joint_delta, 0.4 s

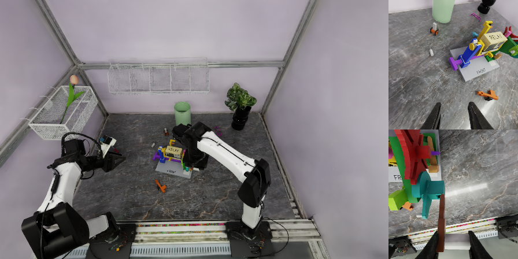R joints 46 104 104 -92 0 60, 225 -71 188, -2 -2 -100, -26 -97 2, 37. L joints 23 70 53 -50 51 45, 285 285 184, 52 -62 -58, -62 -75 24, 32. Camera -117 -55 878, 63 -1 -77, -2 -100 0

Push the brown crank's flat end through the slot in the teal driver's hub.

R490542534473465479463 L500500500500500500501
